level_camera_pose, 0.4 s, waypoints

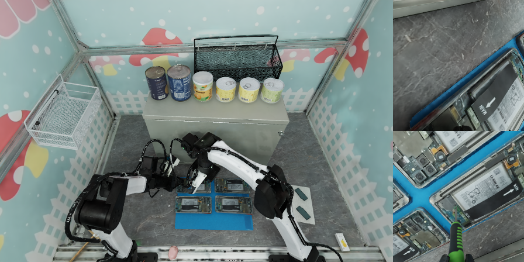R 16 803 391, 0 100 0, -80 0 61, 12. L -94 884 412, 73 63 26, 65 -53 -54, 0. Camera 908, -2 78 62, 100 3 0
R504701348500600500420500561012 L476721353573563526565447446000

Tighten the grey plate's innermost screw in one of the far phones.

R504702348501600500420500561000
